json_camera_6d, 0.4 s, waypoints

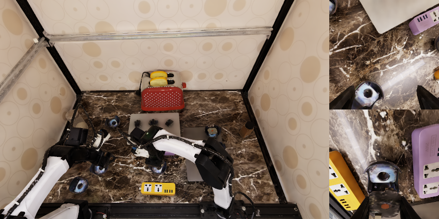R -36 249 837, 4 60 80, 29 -77 57, 42. L -278 216 830, 38 25 89, 85 28 -45, 92. Camera 903, -3 -61 -79
{"right": {"position": [-0.036, 0.249, 0.837], "rotation": [-0.957, -0.205, 0.205, 0.287, -0.772, 0.567], "gripper": 0.042}, "left": {"position": [-0.278, 0.216, 0.830], "rotation": [0.364, -0.925, 0.108, 0.849, 0.282, -0.447], "gripper": 0.092}}

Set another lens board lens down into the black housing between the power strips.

{"right": {"position": [-0.032, 0.251, 0.832], "rotation": [-0.956, -0.190, 0.223, 0.287, -0.764, 0.578], "gripper": 0.031}, "left": {"position": [-0.305, 0.241, 0.839], "rotation": [0.641, -0.729, 0.239, 0.741, 0.506, -0.442], "gripper": 0.092}}
